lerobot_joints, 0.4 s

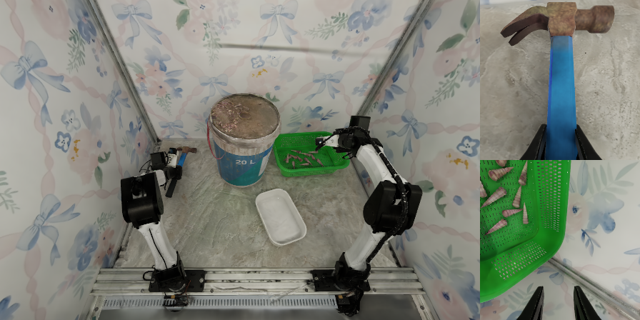R joints -8 107 96 -27 -3 -101, 536 -372 233, 77 -6 -63, 64 10 76, 30. L joints 16 115 68 0 17 18, 495 393 46, 69 -12 -71, -15 -99 1, 25. Camera -119 78 884, 63 -1 -78, 0 -100 1
{"right_j1.pos": -8.1, "right_j2.pos": 107.1, "right_j3.pos": 95.7, "right_j4.pos": -27.5, "right_j5.pos": -3.1, "right_j6.pos": -100.7, "right_grip.pos": 32, "left_j1.pos": 16.0, "left_j2.pos": 115.1, "left_j3.pos": 67.6, "left_j4.pos": -0.4, "left_j5.pos": 17.0, "left_j6.pos": 17.5, "left_grip.pos": 27}

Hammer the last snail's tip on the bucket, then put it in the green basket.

{"right_j1.pos": -8.0, "right_j2.pos": 107.4, "right_j3.pos": 96.3, "right_j4.pos": -27.9, "right_j5.pos": -2.9, "right_j6.pos": -100.9, "right_grip.pos": 32, "left_j1.pos": 16.0, "left_j2.pos": 115.6, "left_j3.pos": 67.1, "left_j4.pos": 0.8, "left_j5.pos": 16.9, "left_j6.pos": 17.3, "left_grip.pos": 0}
